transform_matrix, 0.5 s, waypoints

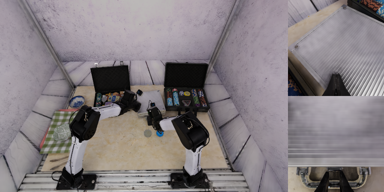R 400 -126 26, 67 10 -73, 16 -99 0, 15. L 490 -28 78, 60 -48 -64, -64 -77 -2, 0. Camera -133 -58 884, 65 0 -76, -1 -100 0
right matrix: 0.725 0.155 0.671 0.400 0.117 -0.988 0.102 -0.126 0.679 0.004 -0.734 0.026; gripper: 0.015
left matrix: 0.478 -0.640 0.601 0.490 -0.420 -0.768 -0.484 -0.028 0.771 -0.021 -0.636 0.078; gripper: 0.000

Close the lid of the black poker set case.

right matrix: 0.603 0.153 0.783 0.363 0.097 -0.988 0.118 -0.135 0.792 0.005 -0.611 0.045; gripper: 0.033
left matrix: 0.531 -0.645 0.549 0.477 -0.458 -0.764 -0.455 -0.022 0.713 -0.010 -0.701 0.051
